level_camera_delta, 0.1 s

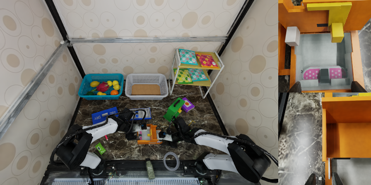R 151 835 266, -71 70 -3, -3 2 100, 24. L -3 815 314, 59 81 -2, -3 0 -100, 65. Camera 875, 0 77 64, 100 0 0

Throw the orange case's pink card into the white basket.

R494507506503502498499 L496504499499500503501
